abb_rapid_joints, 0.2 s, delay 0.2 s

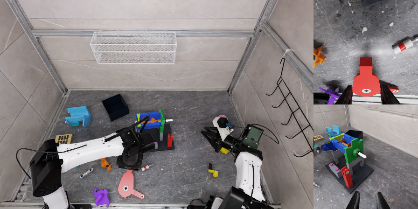R joints -30 66 39 -24 -71 -49, 288 -288 218, 65 72 -24, 74 -67 -1, 24. L joints -59 104 80 -71 -6 -52, 175 47 99, 4 13 -99, -12 -98 -13, 40. Camera -115 -77 873, 65 1 -76, 1 -100 0
T_ROB_R: MoveAbsJ [-30.0,65.7,39.2,-23.7,-71.4,-48.5], vmax, fine, tool0;
T_ROB_R: g_MoveTo 23.6;
T_ROB_L: MoveAbsJ [-58.9,104.0,79.5,-71.1,-5.5,-51.6], vmax, fine, tool0;
T_ROB_L: g_MoveTo 40.0;

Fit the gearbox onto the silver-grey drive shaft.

T_ROB_R: MoveAbsJ [-30.0,65.6,39.0,-23.5,-71.7,-48.5], vmax, fine, tool0;
T_ROB_R: g_MoveTo 23.5;
T_ROB_L: MoveAbsJ [-58.2,104.2,76.4,-67.3,-5.5,-50.8], vmax, fine, tool0;
T_ROB_L: g_MoveTo 39.1;
